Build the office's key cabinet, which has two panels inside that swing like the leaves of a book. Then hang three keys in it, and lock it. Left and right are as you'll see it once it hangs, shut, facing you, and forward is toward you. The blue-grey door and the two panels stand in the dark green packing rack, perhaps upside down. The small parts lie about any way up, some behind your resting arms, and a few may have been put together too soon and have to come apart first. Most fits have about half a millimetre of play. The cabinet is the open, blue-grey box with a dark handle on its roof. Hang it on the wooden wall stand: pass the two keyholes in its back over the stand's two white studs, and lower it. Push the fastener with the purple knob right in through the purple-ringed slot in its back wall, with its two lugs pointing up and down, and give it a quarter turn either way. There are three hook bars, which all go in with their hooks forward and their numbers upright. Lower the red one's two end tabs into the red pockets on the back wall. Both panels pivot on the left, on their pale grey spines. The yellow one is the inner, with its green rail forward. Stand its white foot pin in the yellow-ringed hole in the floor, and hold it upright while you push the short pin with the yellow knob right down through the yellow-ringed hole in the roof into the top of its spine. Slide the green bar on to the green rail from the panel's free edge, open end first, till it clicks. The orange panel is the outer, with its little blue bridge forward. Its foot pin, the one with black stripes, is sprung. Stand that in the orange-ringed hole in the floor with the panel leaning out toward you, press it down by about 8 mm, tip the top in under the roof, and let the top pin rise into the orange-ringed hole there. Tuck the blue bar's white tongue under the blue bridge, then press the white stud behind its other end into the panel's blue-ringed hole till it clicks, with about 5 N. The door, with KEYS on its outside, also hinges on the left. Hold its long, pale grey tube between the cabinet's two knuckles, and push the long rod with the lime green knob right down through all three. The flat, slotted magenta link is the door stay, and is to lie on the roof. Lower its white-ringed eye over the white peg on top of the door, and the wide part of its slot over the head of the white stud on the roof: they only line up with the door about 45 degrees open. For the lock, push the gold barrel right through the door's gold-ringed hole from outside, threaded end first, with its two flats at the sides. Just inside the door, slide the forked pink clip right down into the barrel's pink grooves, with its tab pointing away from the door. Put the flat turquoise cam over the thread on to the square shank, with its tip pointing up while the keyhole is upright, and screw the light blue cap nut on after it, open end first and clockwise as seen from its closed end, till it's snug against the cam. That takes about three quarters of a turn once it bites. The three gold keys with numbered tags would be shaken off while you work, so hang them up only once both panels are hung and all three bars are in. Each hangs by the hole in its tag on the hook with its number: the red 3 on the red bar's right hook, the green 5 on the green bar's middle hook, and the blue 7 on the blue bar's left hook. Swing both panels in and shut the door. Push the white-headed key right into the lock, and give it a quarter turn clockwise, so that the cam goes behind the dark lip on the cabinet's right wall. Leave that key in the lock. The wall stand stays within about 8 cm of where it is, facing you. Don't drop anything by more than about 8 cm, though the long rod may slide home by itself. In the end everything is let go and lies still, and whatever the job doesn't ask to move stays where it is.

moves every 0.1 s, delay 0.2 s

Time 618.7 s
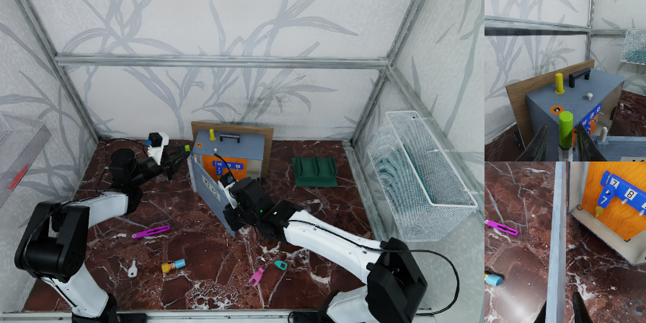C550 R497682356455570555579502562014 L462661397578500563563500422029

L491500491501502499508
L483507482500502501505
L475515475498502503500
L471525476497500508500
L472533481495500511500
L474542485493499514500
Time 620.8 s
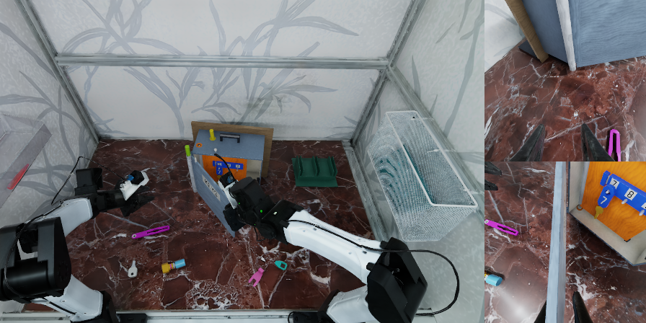C550 R497682356455570555579502562014 L428696377565555552551518416037

L478530464486509511500
L478531460484511510500
L478530456483512509500
L480526457484512508500
L482523458484510505500
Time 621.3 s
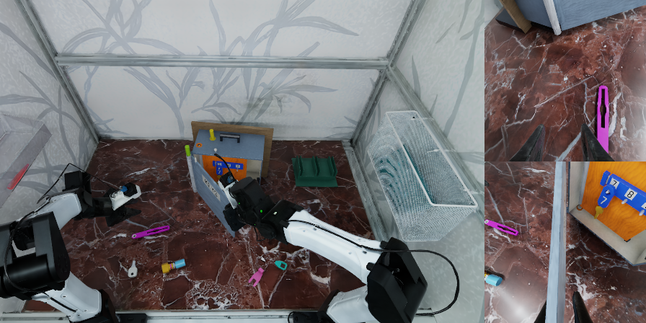C550 R497682356455570555579502562014 L419703368560570539539517410037

L487519461484509503500
L488517465485507501500
L491514468486506500500
L494512472488505499500
L500512477489503498500
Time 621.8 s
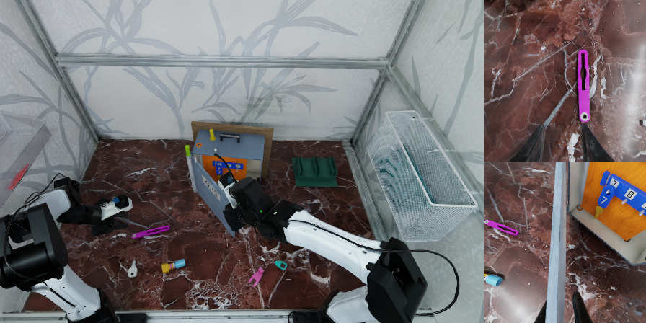C550 R497682356455570555579502562014 L411709359557578526529510405037

L504513482491501497500
L506513486491500497500
L507515487491499496500
L508517487491498496500
L508517487491498496500
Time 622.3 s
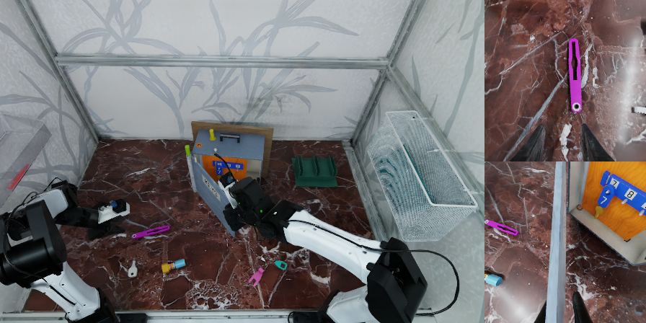C550 R497682356455570555579502562014 L409711357556580522527508404037

L508514486491498496500
L508512485491498496500
L508511485491498496500
L508510484491498496500
L508510484491498496500
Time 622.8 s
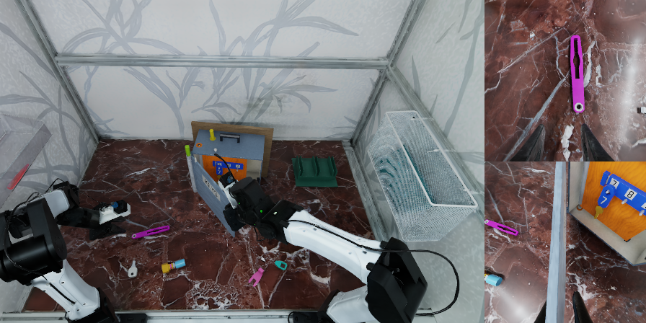C550 R497682356455570555579502562014 L409713358556580523527509404037

L508510484491498496500
L507508486492498496500
L505505490494499497500
L503501494496500498500
L502500496
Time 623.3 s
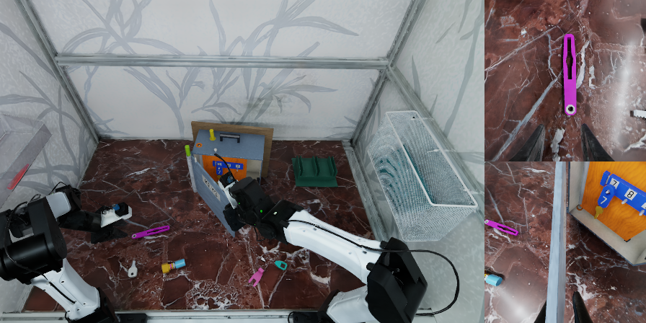C550 R497682356455570555579502562014 L411715355558579519529502404037

L501500498
hold
hold
hold
hold
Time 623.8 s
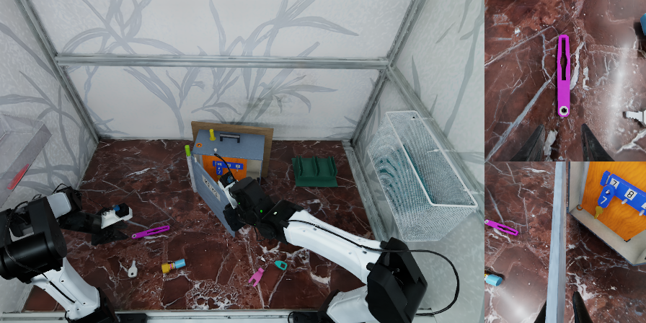C550 R497682356455570555579502562014 L412716353559579517528499404037

L504504502
L509509503501500501500
L512513504
L511515505
L506513508502498502500
L503510509502498502500
L502508508502498502500
L502508507502498501500
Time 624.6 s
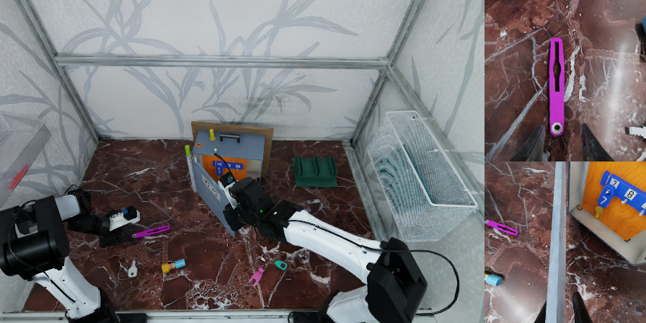C550 R497682356455570555579502562014 L417720353559579515527498404037

L503509506
L503509505
L503508506
L501505506
L499503505
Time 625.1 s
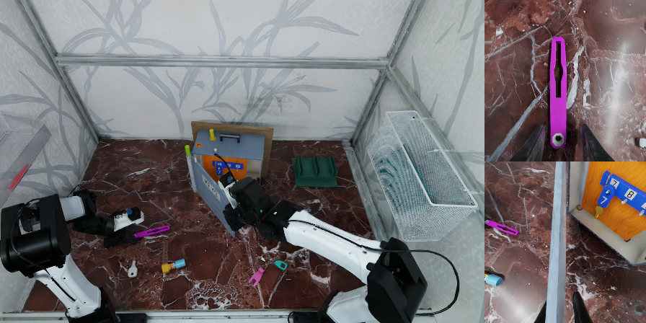C550 R497682356455570555579502562014 L418723354559580515528498404037

L499501504
L499501503
L499501503
L499501503
L499501503
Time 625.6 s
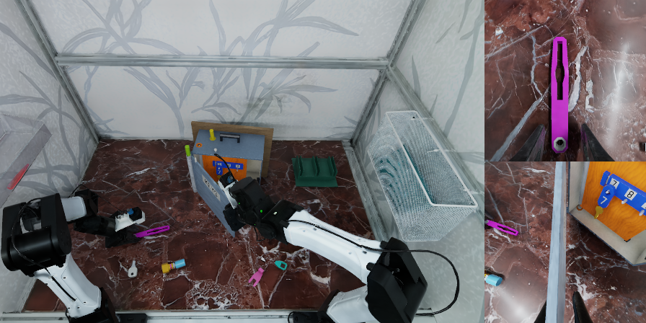C550 R497682356455570555579502562014 L419724355558580516528498404037

L499500502
hold
hold
hold
L500499500500500500463
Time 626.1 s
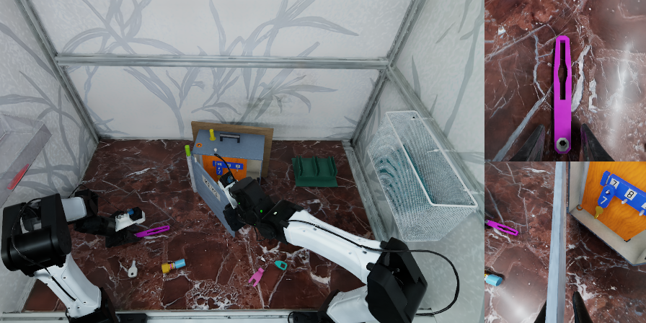C550 R497682356455570555579502562014 L418724355558580517529500404037

L500499500500500500463
L500499500500500500486
L500499500500500500486
L500499500500500500486
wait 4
L502493497499500499490
L503487494497500499490
L505473495496499498490
L505460499497498497490
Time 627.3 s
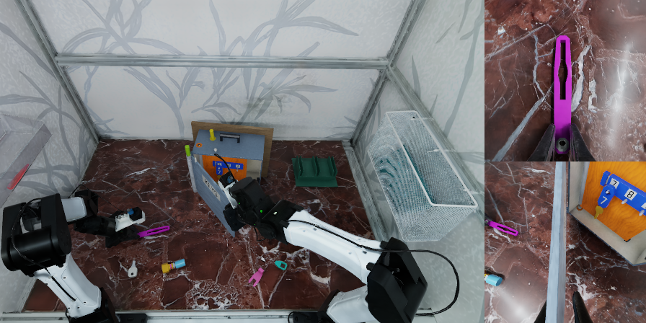C550 R497682356455570555579502562014 L419724354558580516529498404016

L508446511500497497490
L513438519501497497490
L519434522501496496490
L523433522501495495490
L525433520501494495490
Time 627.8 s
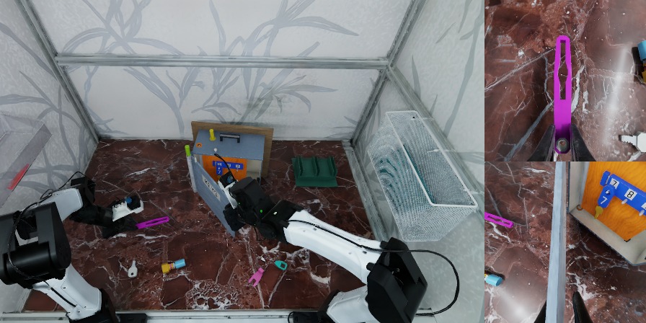C550 R497682356455570555579502562014 L421706359558580517530498405016

L526433519501493495490
L527432519501493495490
L527432518502492495490
L528432518502491495490
L529432517503491495490
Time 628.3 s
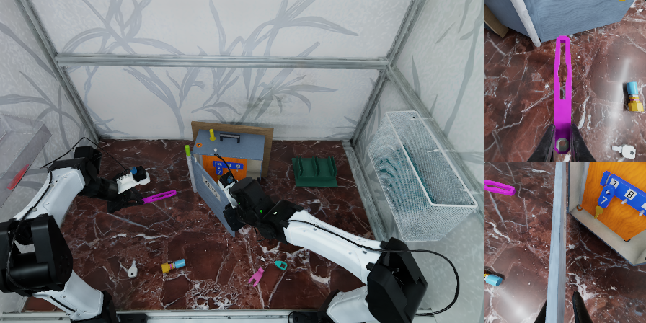C550 R497682356455570555579502562014 L431682368558578523536501407016

L531435519502489496490
L532439521501487498490
L532455523499486500490
L531471526497486501490
L528485527495486502490
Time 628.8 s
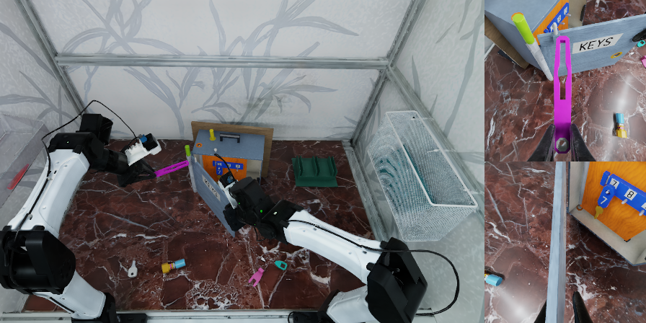C550 R497682356455570555579502562014 L445657374559575531544503410016

L528490530496486503490
L530489531498486503490
L531488532500486503490
L532490531503488502490
L529493530504490501490
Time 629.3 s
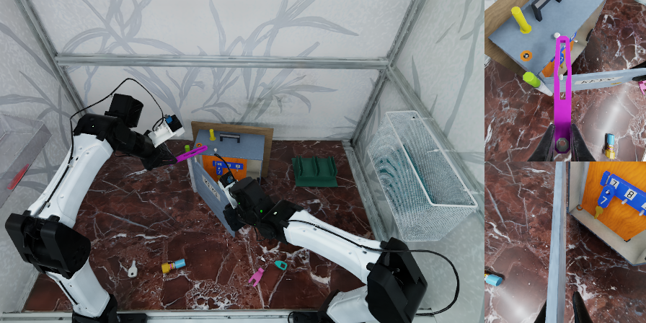C550 R497682356455570555579502562014 L460653382553579531554497416016

L525494528505492501490
L520492528507493500490
L515495525508495500490
L512498521508497499490
L511498521509498499490
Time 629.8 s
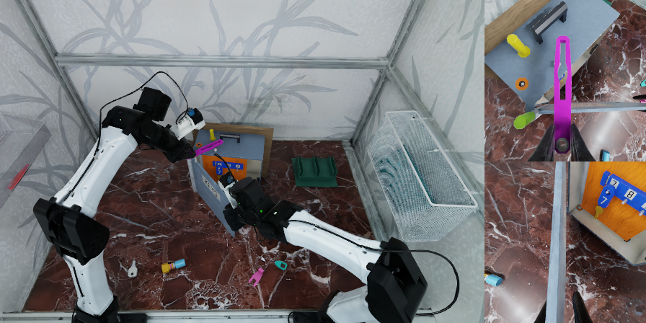C550 R497682356455570555579502562014 L470655387549581532559496419016

L509500520508499499490
L506504517506499500490
L504505515505499500490
L503507513505499500490
L503507512505499500490
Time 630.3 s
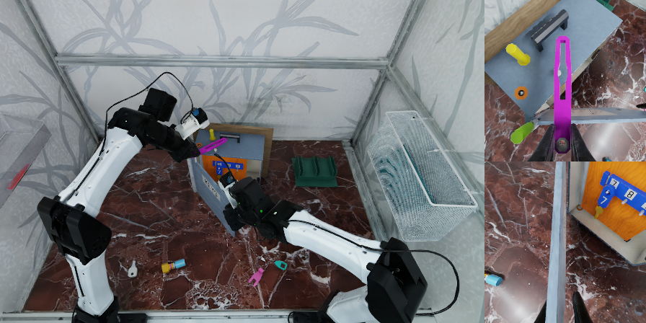C550 R497682356455570555579502562014 L472656388549580534559498420016

L502504512505499500490
L502496512507499499490
L502494511507499499490
L502494511507499499490
L501494509506499500490
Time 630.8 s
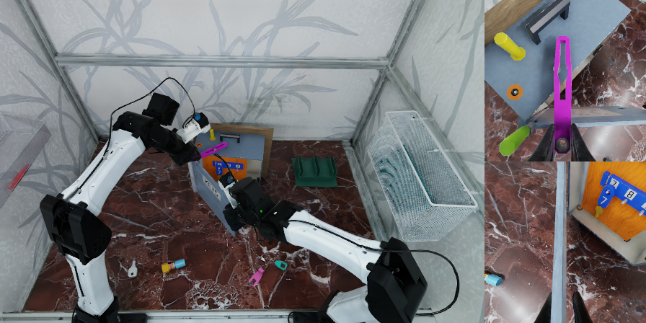C550 R497682356455570555579502562014 L473660389549581533559497420016

L501494508505499500490
L500494507505499500490
L501494507505499500490
L501494506504499499490
L500494504503500499490
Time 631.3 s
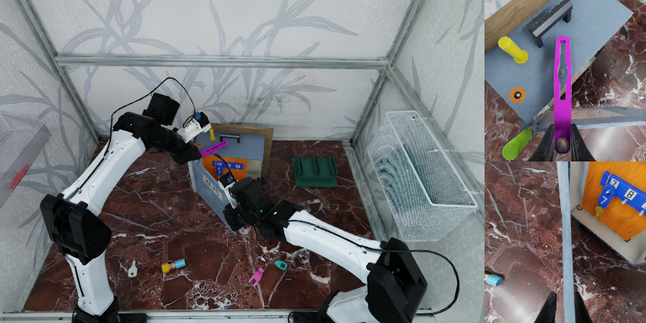C550 R497682356455570555579502562014 L473660390549580535560499420016

L500494502
L500495501
L500495500
L500496500
L500496500
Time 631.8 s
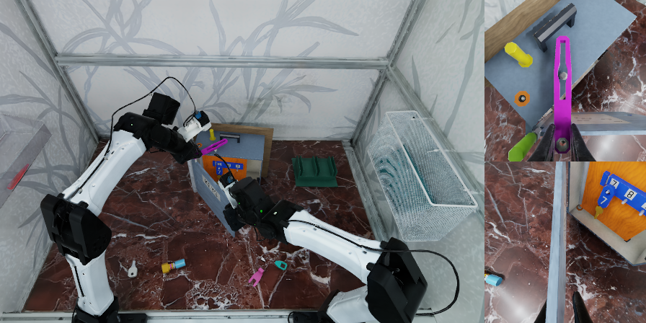C550 R497682356455570555579502562014 L473659391549579537560500420016

L501496499
L501496499
L501496499
L501496499
L501497499
L501497500
L501498500
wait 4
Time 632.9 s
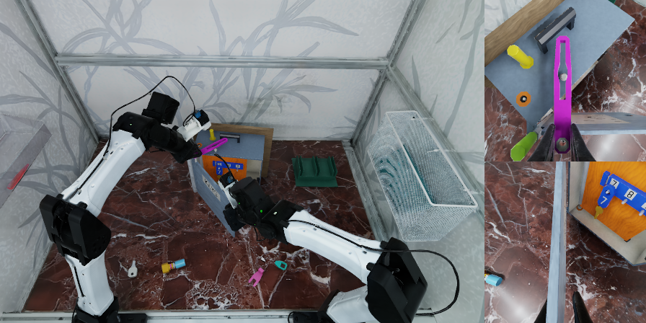C550 R497682356455570555579502562014 L473658391550578537560500420015

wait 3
L498502501
L496503501
L497503501
L498503501
L497503501
L497503501
L497504501
L497504501
L498504501
L499503500
L500503500
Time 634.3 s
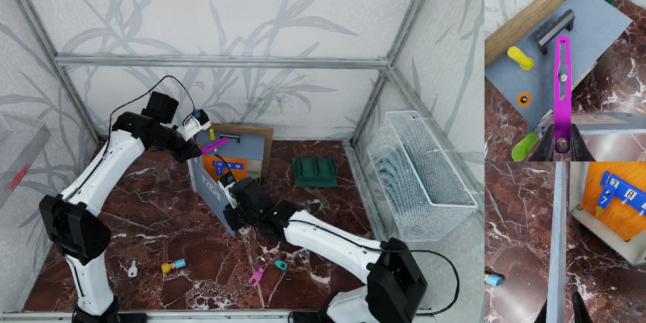C550 R497682356455570555579502562014 L473658391550578537560500420015

L500503500
L500503499
L500502500
hold
hold
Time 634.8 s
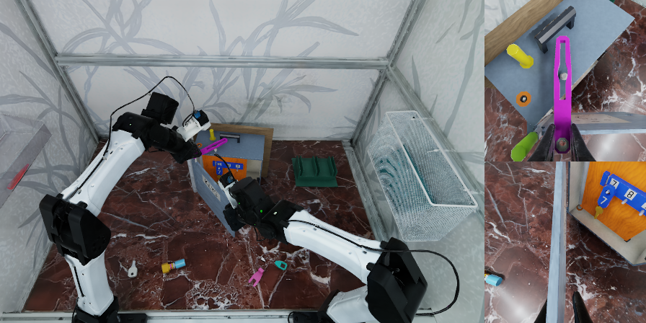C550 R497682356455570555579502562014 L473659391550579537560500420015

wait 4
L501501499
L503503498
L503505498
L503508498
L502506498
L502504499
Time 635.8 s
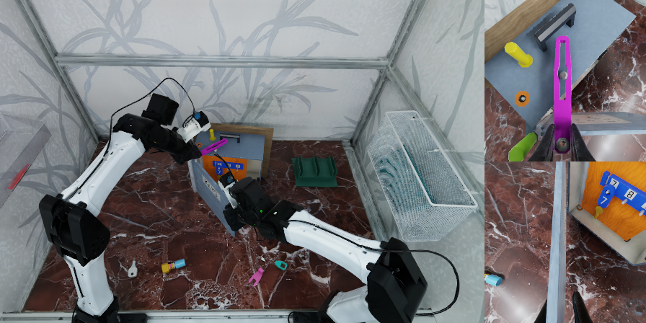C550 R497682356455570555579502562014 L473660391550578537559500420015

L501503499
L502503499
L502503499
L502503499
L500503499
L499503499
hold
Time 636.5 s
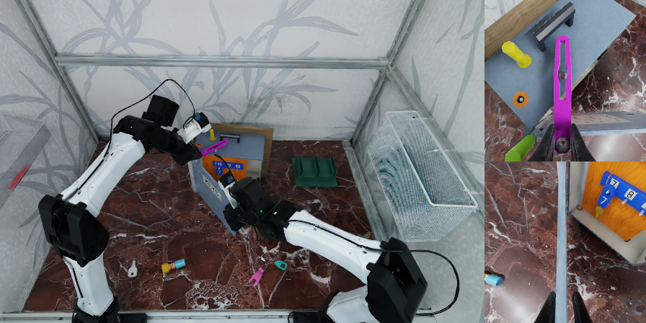C550 R497682356455570555579502562014 L473660391550578537559500419015

hold
hold
hold
hold
hold
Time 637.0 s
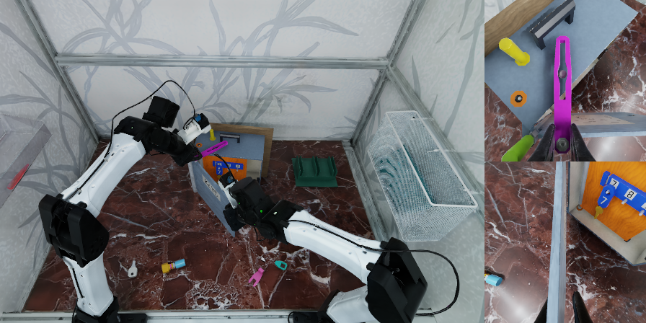C550 R497682356455570555579502562014 L473661391550578537560500420015

L500501500
L500504501500500501490
L500506501
L500508501
L500509501
L500508501
L500505501
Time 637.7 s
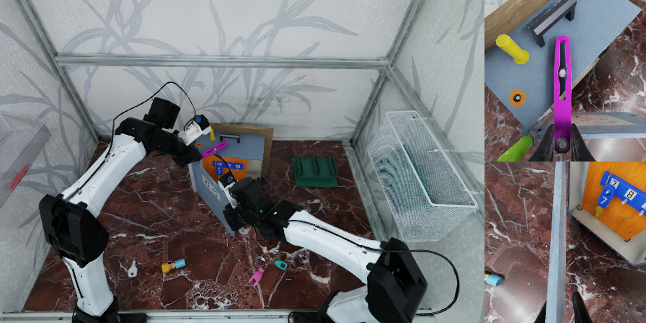C550 R497682356455570555579502562014 L473663391549579537560500420015

L500502501
hold
hold
L500500500500500500514
L500500500500500500512
L500501500500500500510
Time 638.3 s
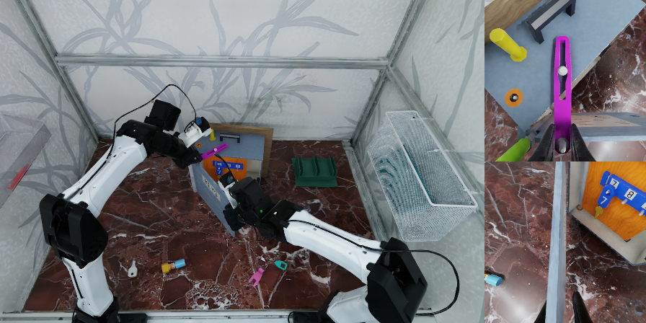C550 R497682356455570555579502562014 L473664391549579537560500420016

hold
L500502500
hold
hold
hold
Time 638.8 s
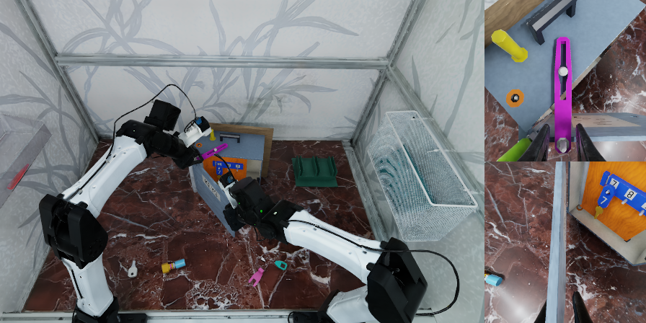C550 R497682356455570555579502562014 L473664391549579537560501420027

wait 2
L496497497
L493493495498500501500
L492489493
L492484492
L491481494
L490481493
L491479493
L492478491501503500500
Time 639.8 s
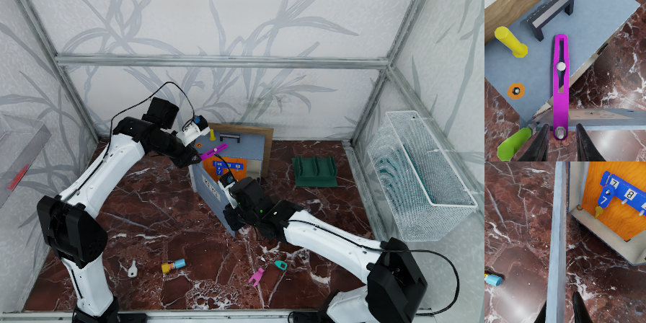C550 R497682356455570555579502562014 L471661389548580536561499420027

L492485488501504501500
L492492487500504501500
L493498486499504501500
L494502487498504501500
L494506487498504501500
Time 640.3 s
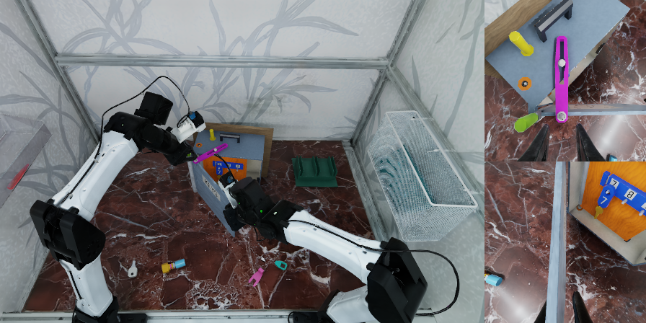C550 R497682356455570555579502562014 L469656387547580537559502420027

L494507488498504501500
L495506488498504501500
L497502491499504500500
L498501493499504499500
L498501495499503499500
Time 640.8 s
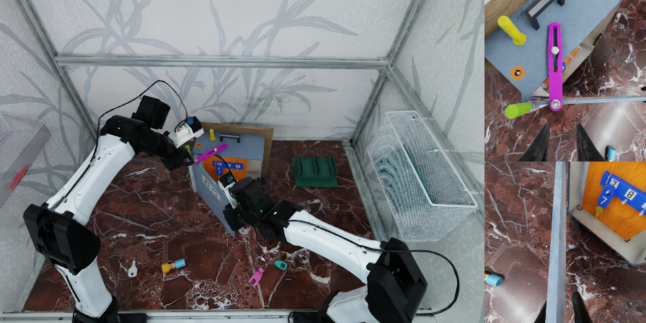C550 R497682356455570555579502562014 L467658383546582534557502418027

L498501495498502499500
L499500495
L499501495
L500500496
L500500497
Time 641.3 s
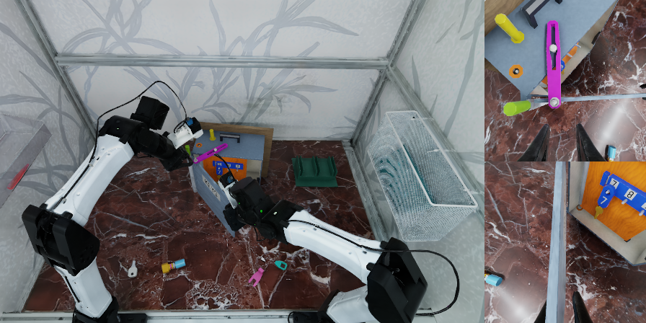C550 R497682356455570555579502562014 L467658383547582533556501417027

hold
hold
hold
L494509489499502502521
L488518478498504503521
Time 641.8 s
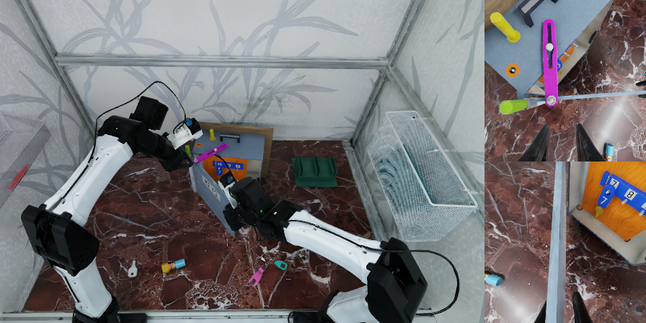C550 R497682356455570555579502562014 L467658382548582532555500417027

L485521473498506504511
L485519474500506503500
L486519476502507502500
L486522474501507502500
L492514485502506501500
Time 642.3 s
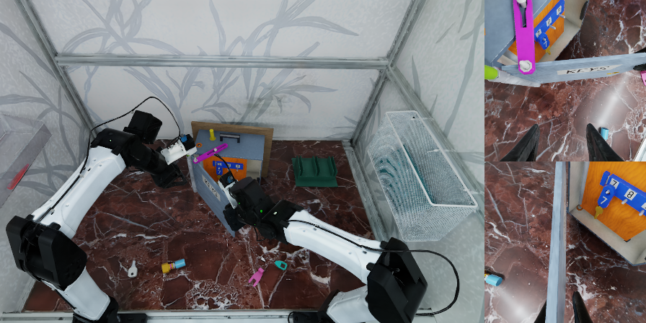C550 R497682356455570555579502562014 L460667370545586524551498414047

L493513486503506501500
L491516484503506501500
L487524475502506501500
L491515484502505501500
L492515485503505500500
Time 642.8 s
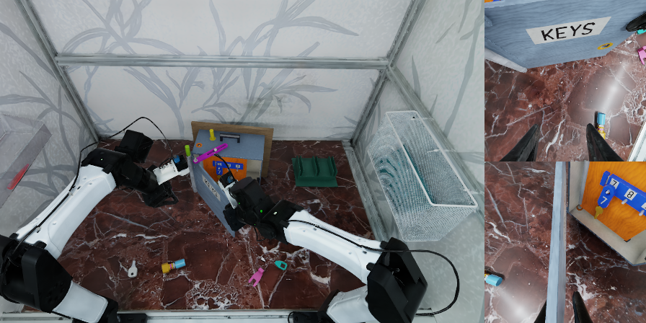C550 R497682356455570555579502562014 L454675359544587520545498411047

L492517484504505500500
L488526474503505501500
L492517482503504501500
L493516485503505501500
L492519485503505501500
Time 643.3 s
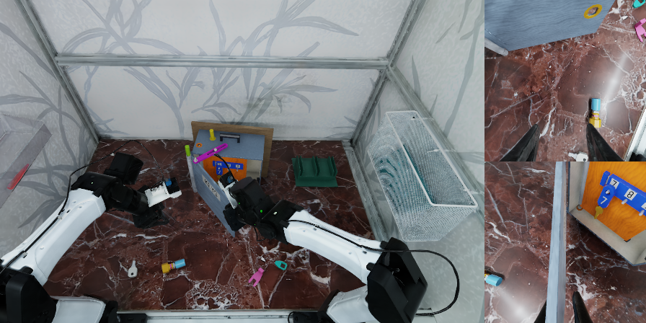C550 R497682356455570555579502562014 L449684348544588519541500409047

L489527476502505501500
L492519483502504501500
L494518484503504501500
L494521484503504501500
L491530476501503501500
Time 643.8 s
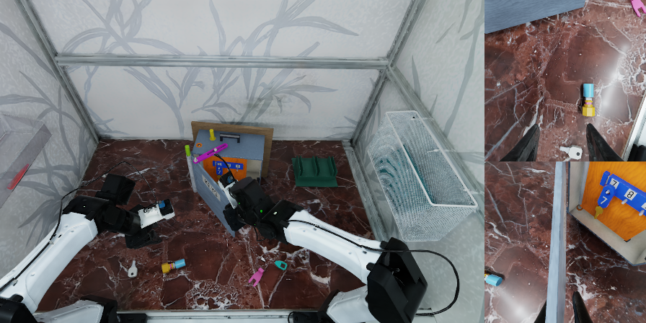C550 R497682356455570555579502562014 L445691339544588520536503407047

L493521483
L495521486
L496521488500501501500
L495526485
L495522487
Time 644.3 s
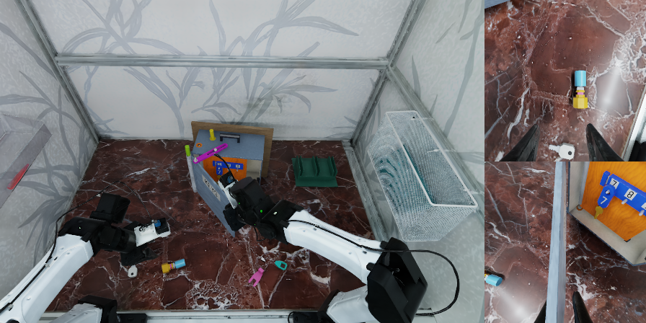C550 R497682356455570555579502562014 L442701330543588520534504406047

L497514494
L500512497499501501500
L503512499
L504514498
L504513498497501501500
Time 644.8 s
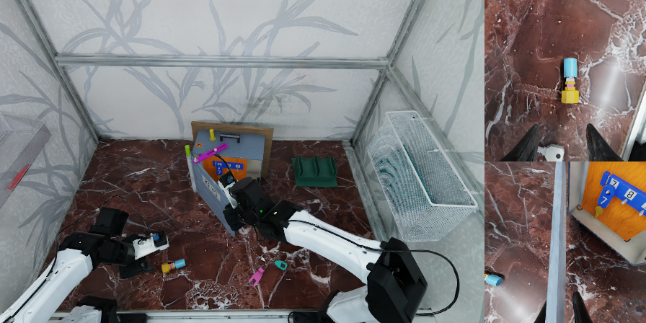C550 R497682356455570555579502562014 L440707326542589519534504406047

L503512499497500501500
L503511500497499501500
L503512499497499501500
L503512498497499501500
L502509500497499502500
